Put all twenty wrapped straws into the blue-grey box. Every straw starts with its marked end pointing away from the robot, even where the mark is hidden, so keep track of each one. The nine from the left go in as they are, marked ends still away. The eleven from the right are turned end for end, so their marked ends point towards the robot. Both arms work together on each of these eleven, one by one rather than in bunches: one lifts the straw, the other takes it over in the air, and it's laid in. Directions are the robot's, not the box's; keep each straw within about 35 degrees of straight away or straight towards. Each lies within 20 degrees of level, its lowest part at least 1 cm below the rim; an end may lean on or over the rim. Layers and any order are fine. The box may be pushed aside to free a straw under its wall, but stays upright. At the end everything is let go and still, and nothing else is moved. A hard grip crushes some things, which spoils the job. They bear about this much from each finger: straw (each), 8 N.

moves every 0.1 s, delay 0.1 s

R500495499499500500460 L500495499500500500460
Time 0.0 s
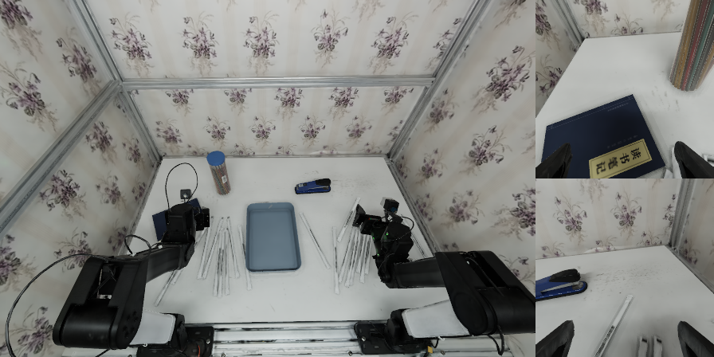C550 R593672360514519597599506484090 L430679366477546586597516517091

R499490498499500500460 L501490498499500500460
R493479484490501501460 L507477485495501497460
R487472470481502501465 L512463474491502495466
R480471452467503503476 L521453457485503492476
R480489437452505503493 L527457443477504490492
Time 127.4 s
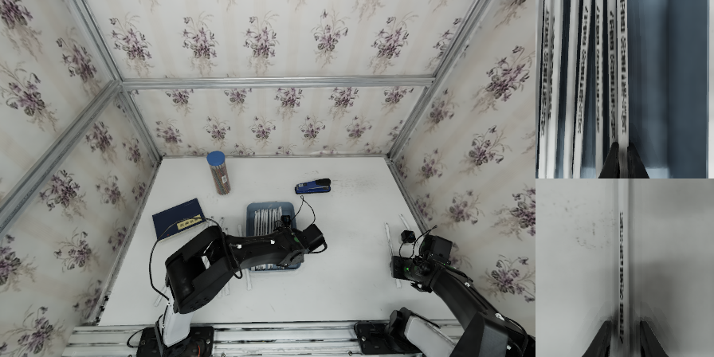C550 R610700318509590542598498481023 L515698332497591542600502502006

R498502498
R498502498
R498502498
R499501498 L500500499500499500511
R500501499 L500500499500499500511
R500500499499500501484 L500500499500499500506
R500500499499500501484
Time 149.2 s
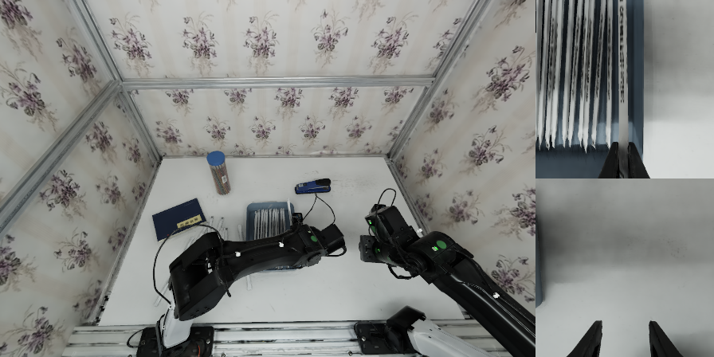C550 R574662320506589546599499490040 L523685326497591542600502503007

L499512500499501500500
L496523500498501500500
L493531499496501500500
L490534497494501500500
L494526498495501499500
L498517500496501498500
L500510500497502498500
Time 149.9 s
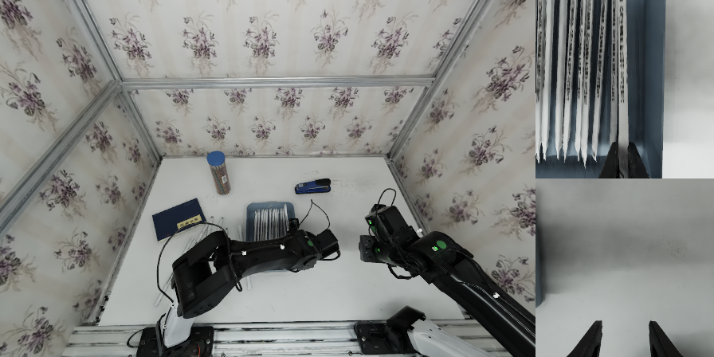C550 R574662320506589546599499490040 L520693325495592540600504503007

L500508498497502498500
L498507498497501499500
L496507498
L496507498497501500510
L497506498498501500510
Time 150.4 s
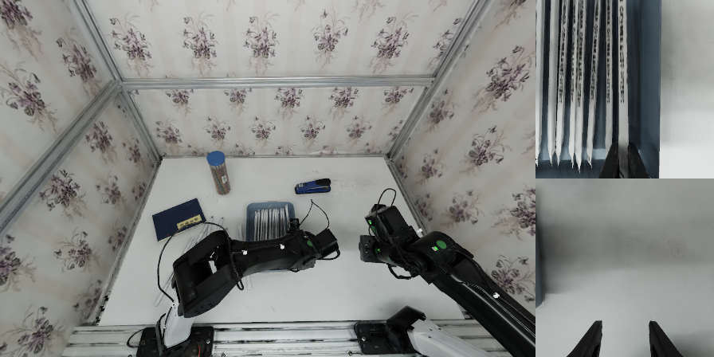C550 R574662320506589546599499490040 L521694325497592539600502503007

L499503498499501499506
hold
hold
L501497501
L501495501
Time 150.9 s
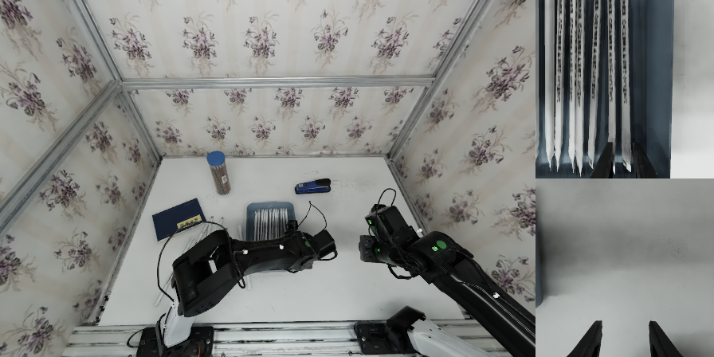C550 R574662320505589546599499490040 L520696325497593537600502502017

L500494501
L500480501
L500466501
L488453494501498500500
L477443489502496498500
L449452475503491499500
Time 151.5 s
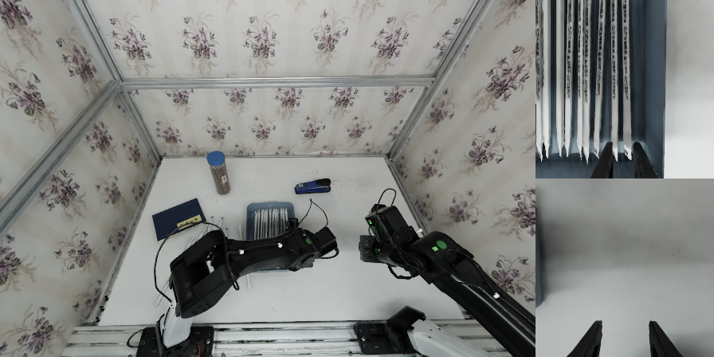C550 R573662320505589546600499490040 L519690324497593537600503502017

L427469464504487500500
L413489457503485503500
L416496459504484503500
L445507474505487501500
L468516486505490500500
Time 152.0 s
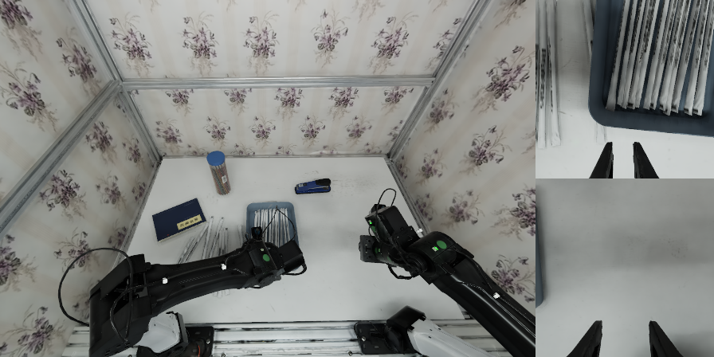C550 R573662320505589546600499490040 L491682311492592538599502515017

L487526497504494500500
L497531502504496499500
L503527504504498499500
L505523505505498499500
L506511505505498498500
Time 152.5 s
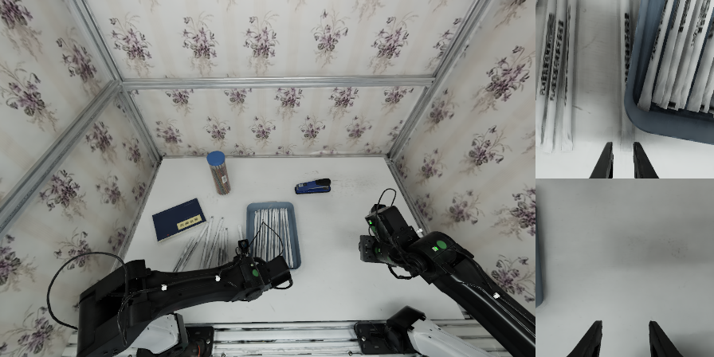C550 R573662320505589546600499490040 L484693307488592537598505520017

L504503505505499498500
L502499504504499499500
L500499503503499500500
L498499502503499501500
L498499502503499501500
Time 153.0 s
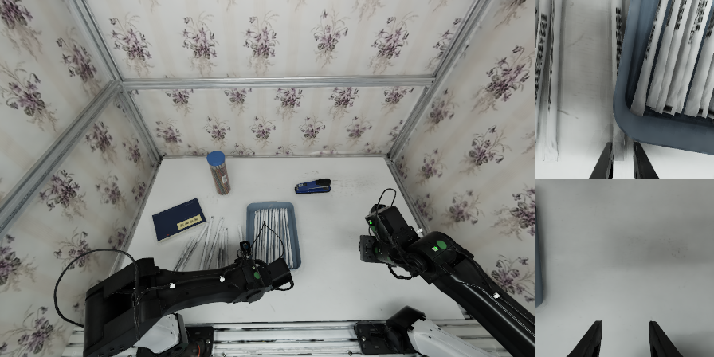C550 R573662320505589546600499490040 L486695308490592539598502521017

L498499501
L498499501
hold
hold
hold
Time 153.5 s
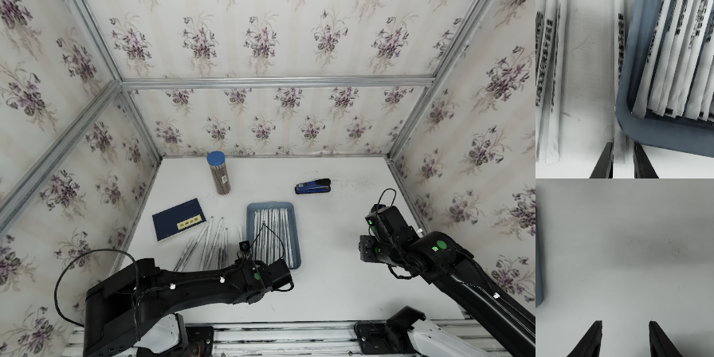C550 R573662320505589546600499490040 L485695309489590541598502521017

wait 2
L499503497499500500508
L499506495499501500508
L499510494
L501513495
L502511498
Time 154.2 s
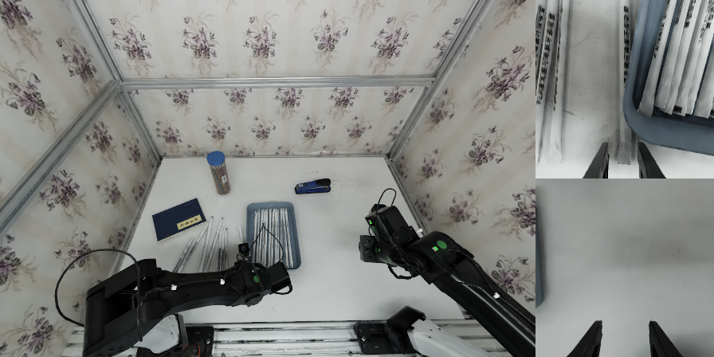C550 R573662320505589546600499490040 L484697307489590541598503521024

L503510500
L504508500
L503507500
L502505500
L502504500
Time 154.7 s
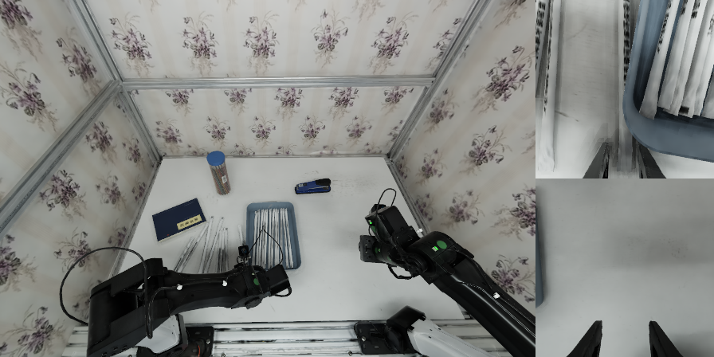C550 R573662320505589546600499490040 L484699307489590541598502521024

L502503499
L501503499
L501503499
L501502499
L501502499
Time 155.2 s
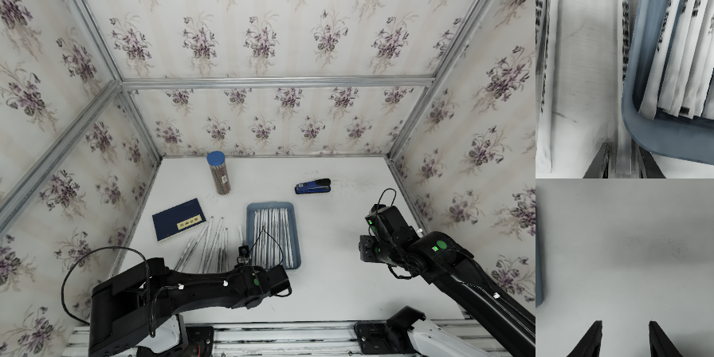C550 R573662320505589546600499490040 L485700307489590541598502521024

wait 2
L500500500
hold
L500500500500500500484
L500500500500500500484
L499500500500500500492
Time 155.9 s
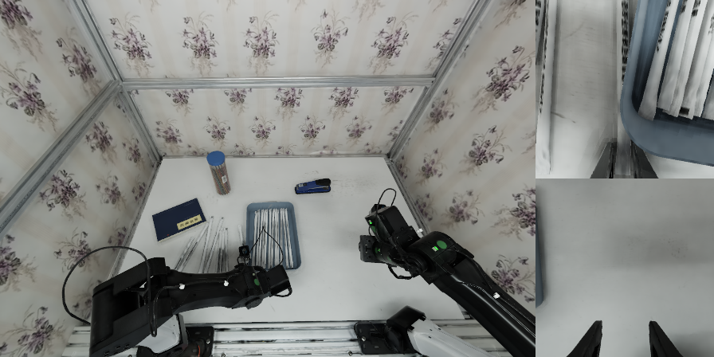C550 R573662320505589546600499490040 L485700307490590542598502521012

hold
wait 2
L495499499
L492498498
L489486497
L485474496
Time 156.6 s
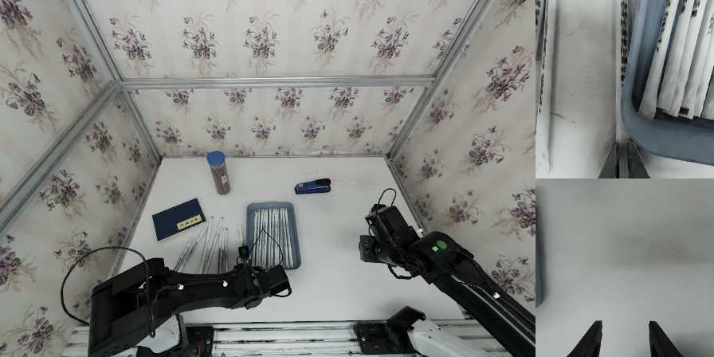C550 R573662320505589546600499490040 L484700307490590542598501521007

L489456497
L493444499
L500449511499504501500
L500459520499507502500
L501483532498511504500
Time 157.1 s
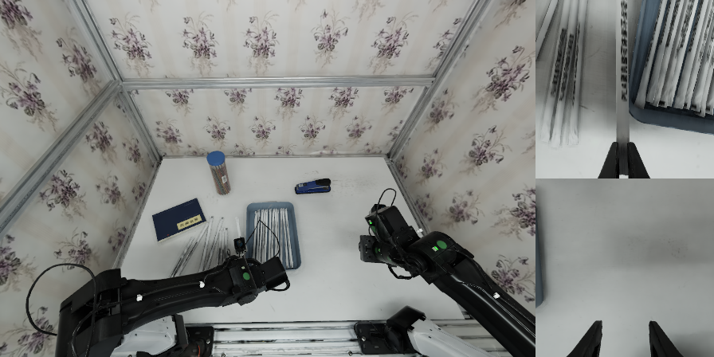C550 R573662320505589546600499490040 L484686308493590543598498521007

L507497540498516504500
L513505540498517502500
L518505537500517499500
L519498526502514496500
L518492517503510495500
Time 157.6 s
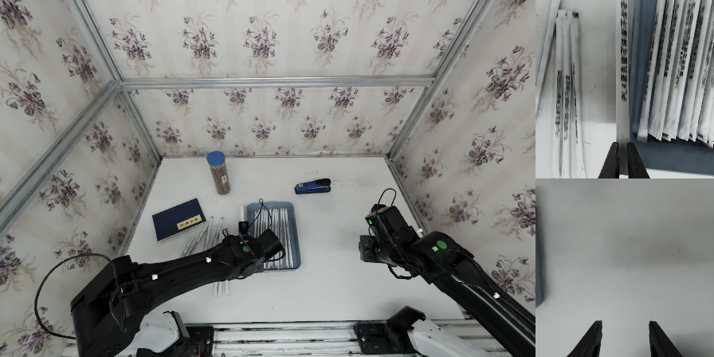C550 R573662320505589546600499490040 L482687321491591540599506509007

L515490511503506496500
L512491509502504496500
L511491508502502496500
L510492507502502497500
L507493506501501497500
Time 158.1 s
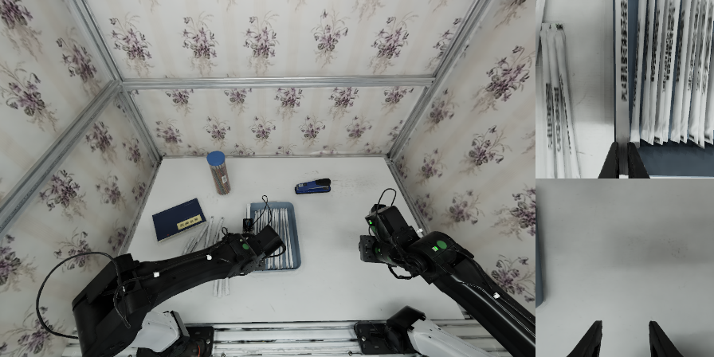C550 R573662320505589546600499490040 L484686322495591540600505503007

L504496504
L501499502
hold
hold
hold
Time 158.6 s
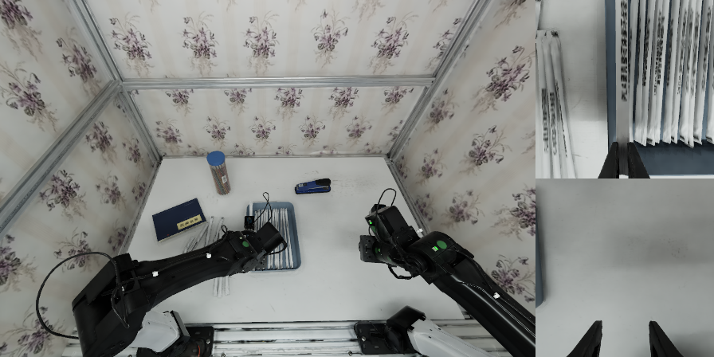C550 R573662320505589546600499490040 L486685324497591541600502502007

L513496501
L526493501
L546495501
L557499498
L550513498500497502500
L538524498501496503500
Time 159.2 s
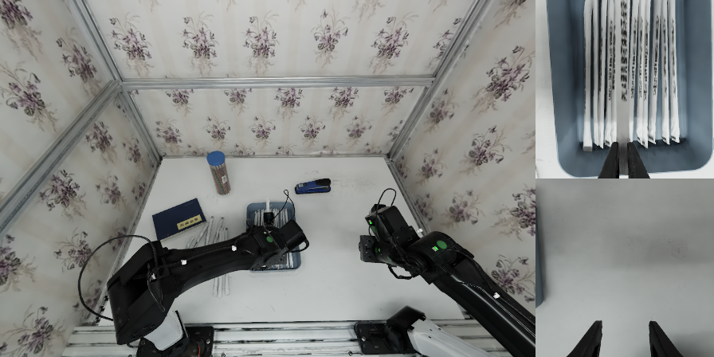C550 R573662320505589546600499490040 L504683325501591541600499498007

L515531498501495503500
L504531500502496502500
L499521502503497501500
L496516501503497501500
L494511499502498502500
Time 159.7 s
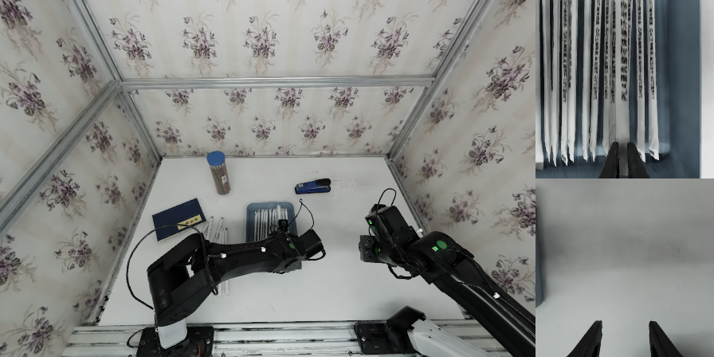C550 R573662320505589546600499490040 L512693325500591540600500500007

L493508498502498502500
L492507498501498503500
L491507497501498503500
L491507497501498503510
L491507497501498503510
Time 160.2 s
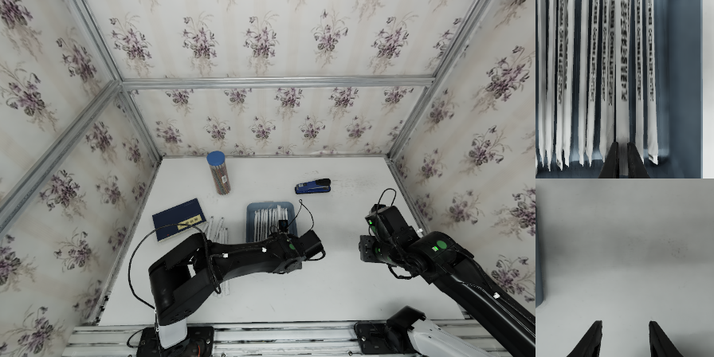C550 R573662320505589546600499490040 L513694325500591541600500500007

L492505498501498503506
L495503499
L497502499
L498502499
L500500499
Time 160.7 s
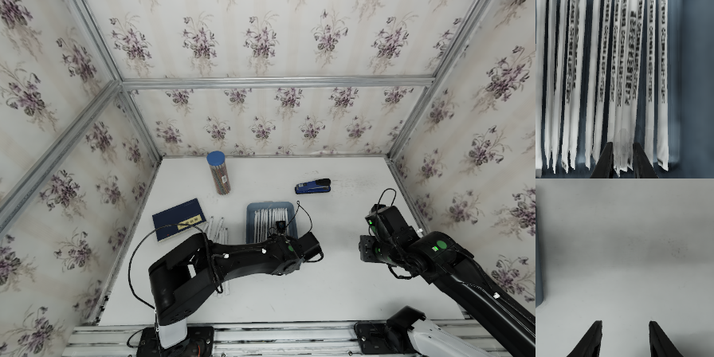C550 R573662320505589546600499490040 L511695325498591542600501503016

L501497499
L499483499
L497469499
L473455501500499500500
L452443503501497498500
L426451503501496497500
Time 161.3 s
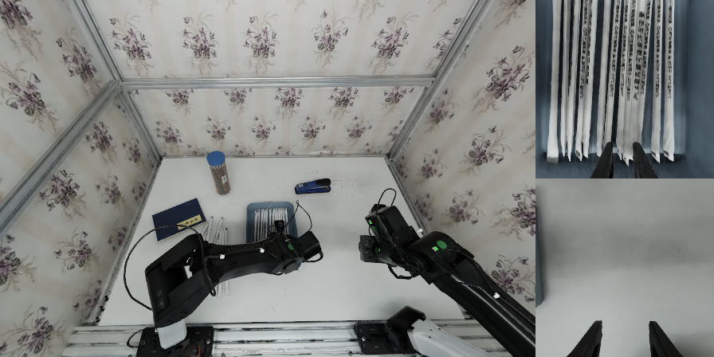C550 R573662320505589546600499490040 L509693324495591541600505503016

L409470502500496499500
L407501498498497501500
L415518497497499501500
L447526498498503499500
L477526503500505496500
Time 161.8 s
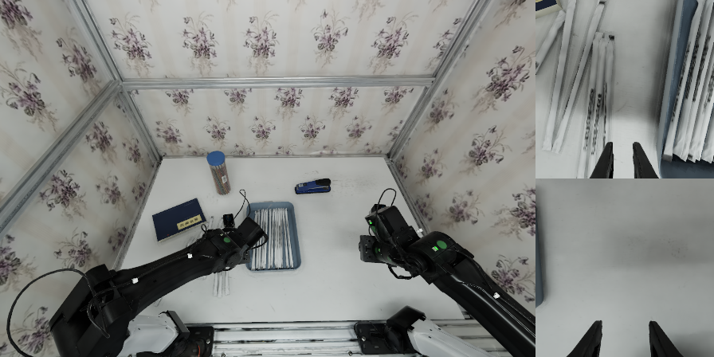C550 R573662320505589546600499490040 L468686325487591540598506518016

L503522507503508494500
L511519509504506493500
L511510510503504494500
L510503509503503495500
L509497508503503495500
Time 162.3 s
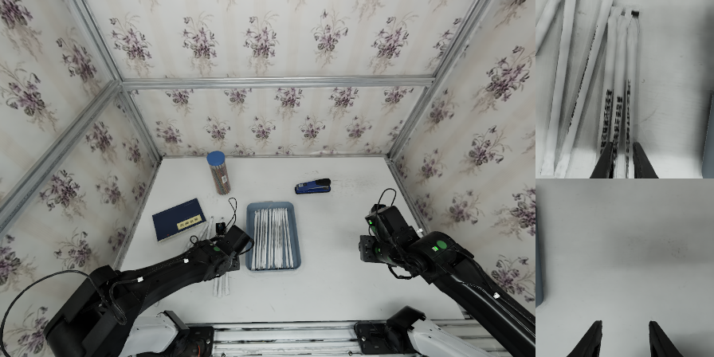C550 R573662320505589546600499490040 L464696325489591539599506514016

L508496506502503496500
L506497503501502496500
L505497502500502497500
L504498502500502497500
L503498502
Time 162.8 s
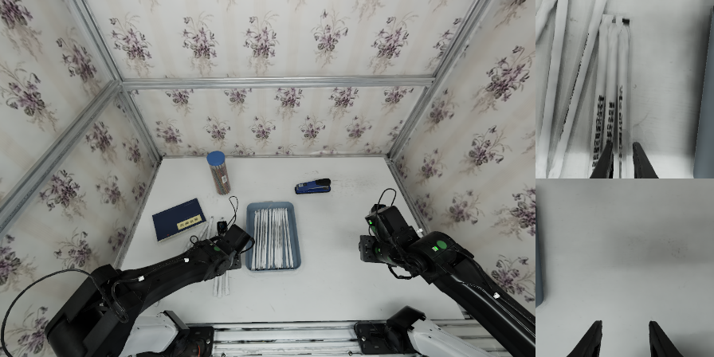C550 R573662320505589546600499490040 L465695326491591541599504513016

L503497502
L502497501
L501497501
L501497501
L500498501
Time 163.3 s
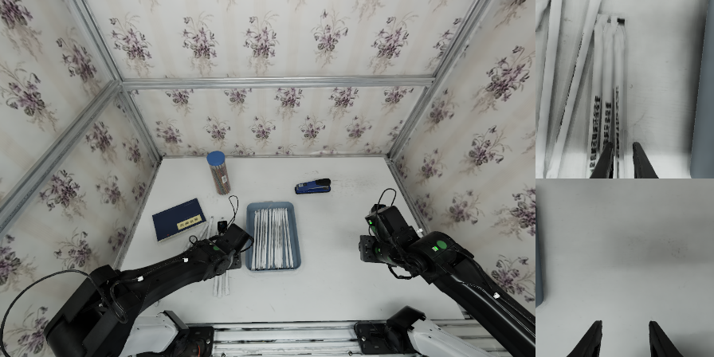C550 R573662320505589546600499490040 L466695326493591540599502512016

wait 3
L499502500
L498504500
L498507500500501500500
L497509499
L498509498
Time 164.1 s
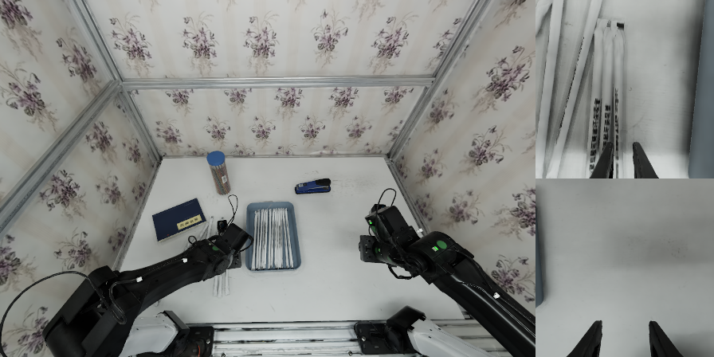C550 R573662320505589546600499490040 L466695327494591542599501512016

L499507498
L499506498
L499506498
L498506497
L498505497
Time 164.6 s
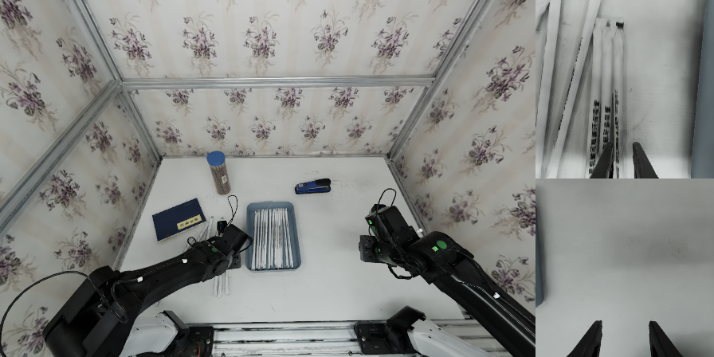C550 R573662320505589546600499490040 L466696327495591542599501511016

L499505498
L499503499
L499502499
hold
hold
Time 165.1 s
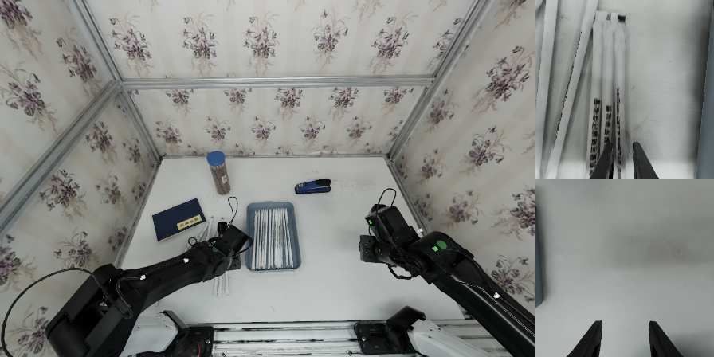C550 R573662320505589546600499490040 L465697326494591541599502511016

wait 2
L500501500
L500502500
L500505500
L500507500
L500508501
L501507501
L501504501
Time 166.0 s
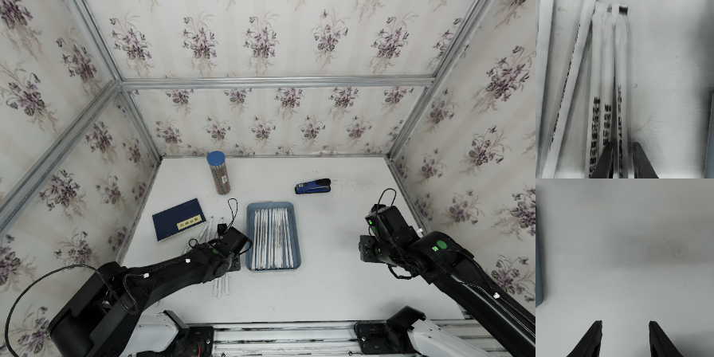C550 R573662320505589546600499490040 L465699326494591541599502511016

L501502501
hold
hold
hold
hold
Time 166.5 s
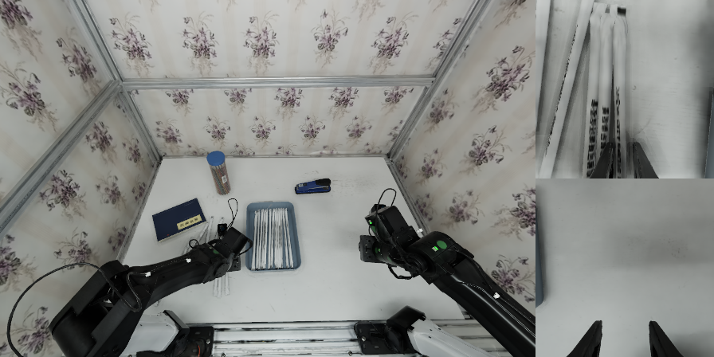C550 R573662320505589546600499490040 L465700326494591541599501511016

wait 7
L500501500
L500500500
L500500500500500501492
L500500500500500501492
hold
hold
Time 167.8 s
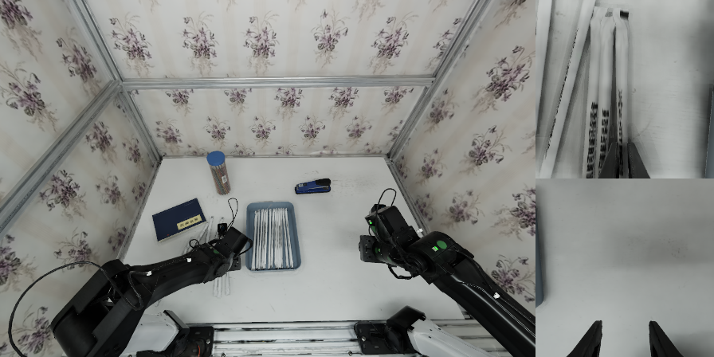C550 R573662320505589546600499490040 L465700327494590542599502511007

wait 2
L500489499
L500478499
L502459502
L506440506501501498500
L526440525503503497500
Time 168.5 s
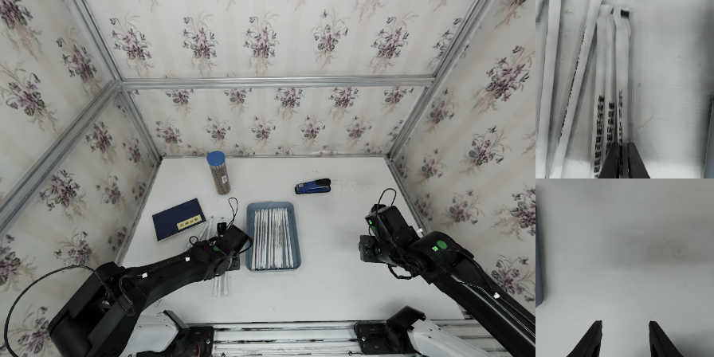C550 R573662320505589546600499490040 L465695326492592539599504511007

L541450536502505498500
L550478543499507500500
L554497545499508501500
L538503531500506500500
L525499520502504498500
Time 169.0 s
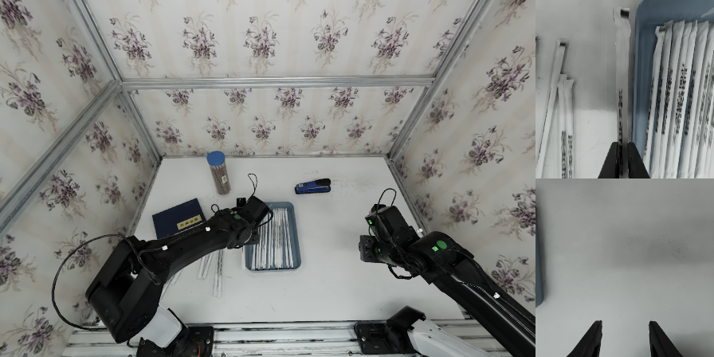C550 R573662320505589546600499490040 L481686342494592539600504506007

L513491511504503497500
L510487510505502497500
L510486509505502497500
L509487509504501497500
L509487509504501497500
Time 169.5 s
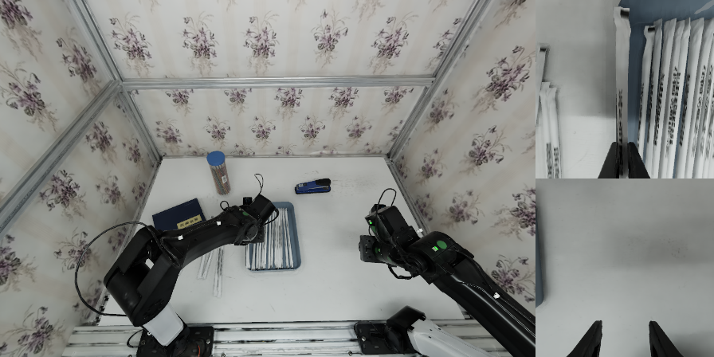C550 R573662320505589546600499490040 L484688343494592538600505504007

L509487509504501497500
L507489506504501497500
L504493503502501498500
L502495501
L501495501
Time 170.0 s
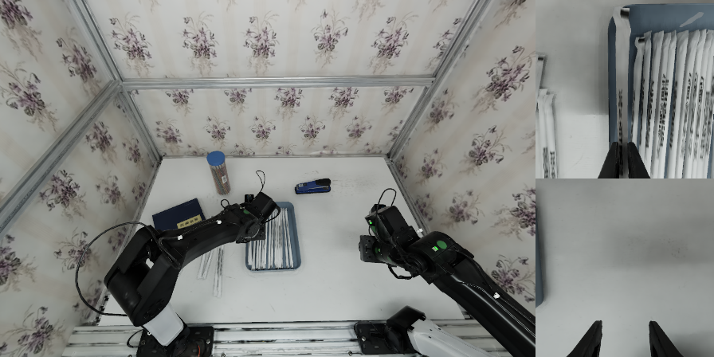C550 R573662320505589546600499490040 L486686345496591540600503503007

L501495501
L501496501
L500496501
L500496500
L500497501
L500498500
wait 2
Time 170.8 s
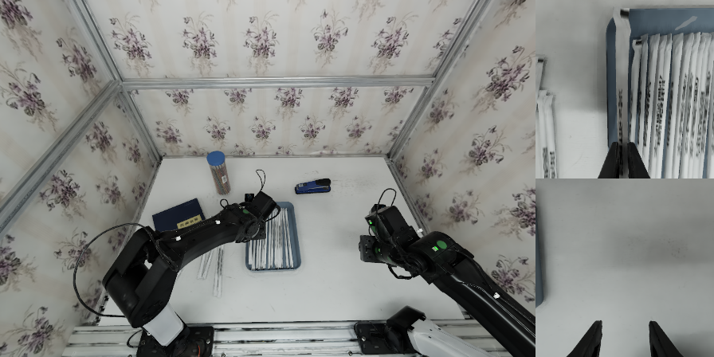C550 R573662320505589546600499490040 L486685345498591541600502502007

hold
L511497500
L523493501
L542495502
L552505500499498502500
L544528497496496505500
L531541496496495506500
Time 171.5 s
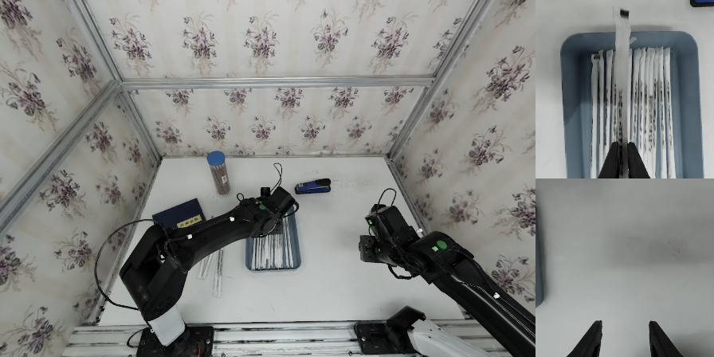C550 R573662320505589546600499490040 L503679347504590544600496498007

L510547497497494507500
L498546500498494506500
L495535503500495504500
L493530501500496504500
L492525500499497504500
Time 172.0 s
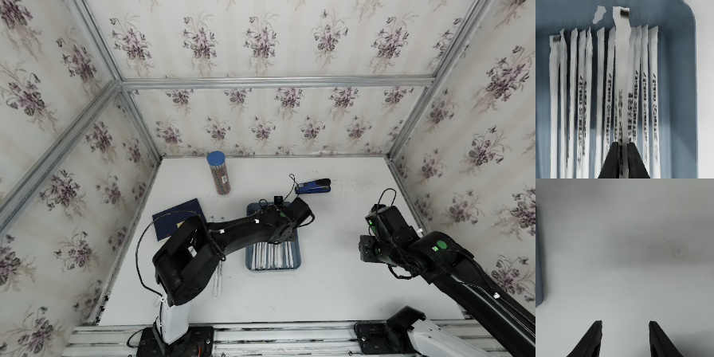C550 R573662320505589546600499490040 L510690345501591542600499500007

L491522499499497505500
L490521498498497505500
L489521497498497506500
L489522496498497506510
L489522496498498506510
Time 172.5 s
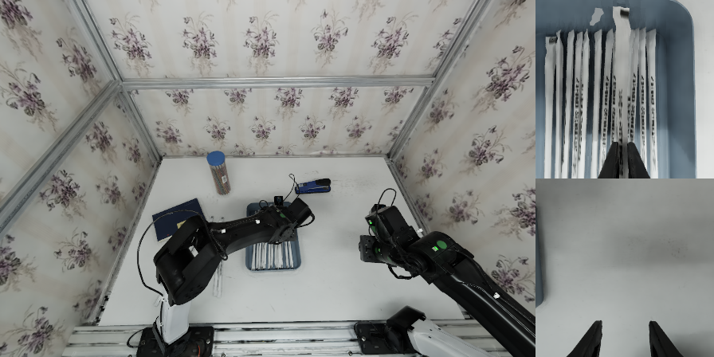C550 R573662320505589546600499490040 L511690346502590543600497501009

L490519496498498505506
L494511498499499503500
L498502500
hold
L500498500
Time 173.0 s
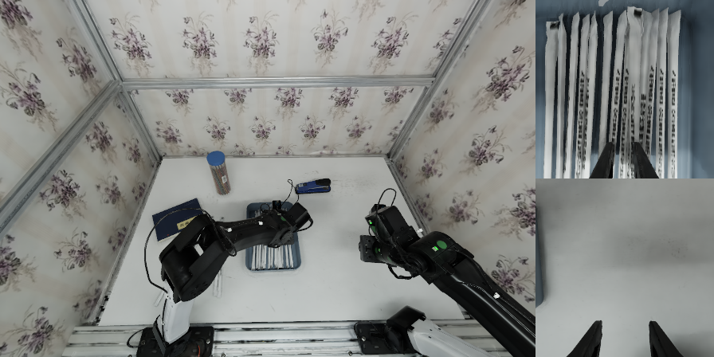C550 R573662320505589546600499490040 L508696345497591542600502502017

L500496499
L492482498
L484469497499501500500
L457455492500504500500
L433445489500506499500
L415461484500509499500
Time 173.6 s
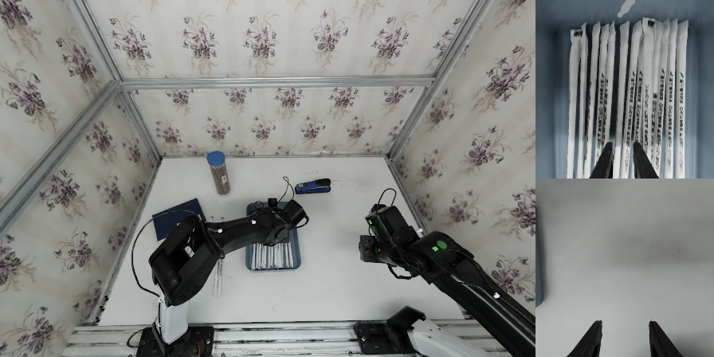C550 R573662320505589546600499490040 L501690345496591542600503503017

L413482483499512499500
L416510480498515499500
L422523483499517498500
L441524490501517496500
L458520498504518495500
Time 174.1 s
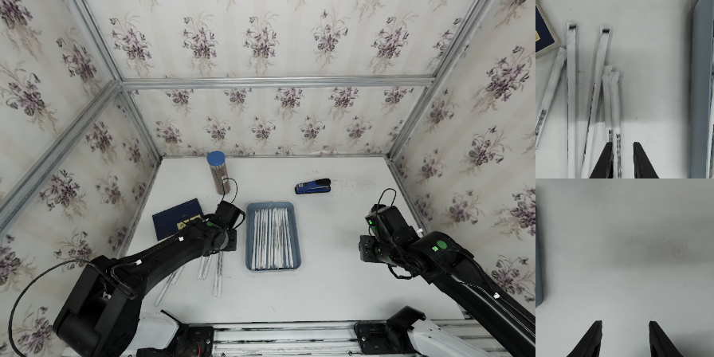C550 R573662320505589546600499490040 L459690336495593537600505501017

L486510507506517495500
L503503510507515495500
L511494513508511495500
L511493511506508496500
L509493507505506496500
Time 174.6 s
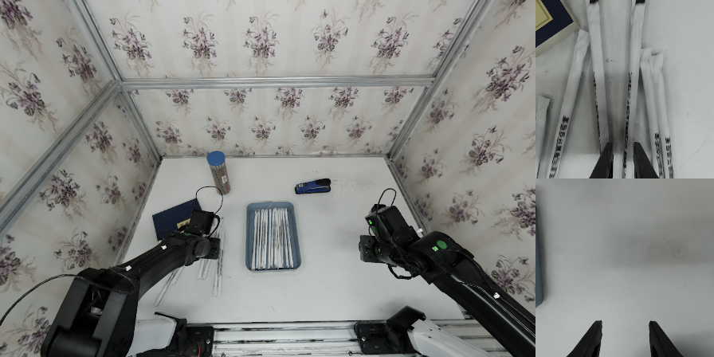C550 R573662320505589546600499490040 L450696336500593538600503491017

L508494505503505497500
L508495504503504497500
L508494503503504497500
L506495503503503497500
L504495502502502498500
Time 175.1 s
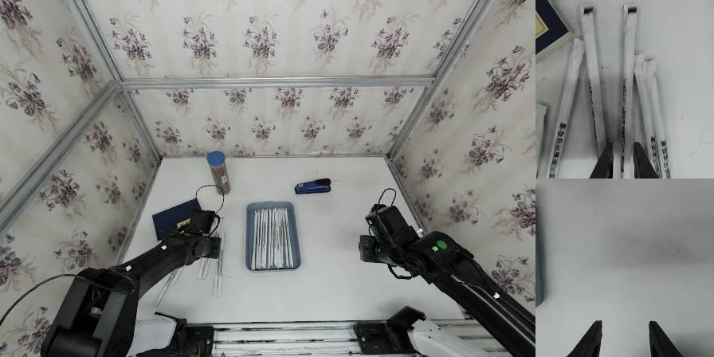C550 R573662320505589546600499490040 L451696337503592540599502488017

L503496502
L501498501
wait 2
L499502501500501500505
L499505501500502500505
L499510501
